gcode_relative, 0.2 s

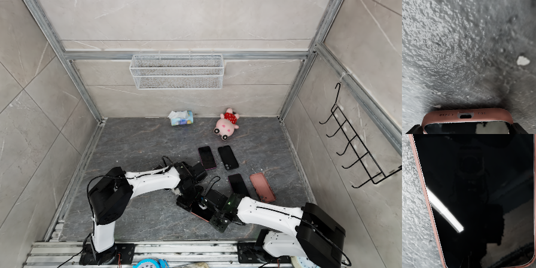R 117 -135 25, 10 13 -99, 79 -61 0, 0. L 191 -27 26, -13 -18 -97, 85 -53 -1, 72. Camera -117 -57 888, 64 -1 -77, -1 -100 0

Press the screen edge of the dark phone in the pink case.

T1 G91 G1 X0.0 Y-0.2 Z-0.3
T2 G91 G1 X0.1 Y0.4 Z-0.4 A0.0 B0.0 C0.0 S71.3
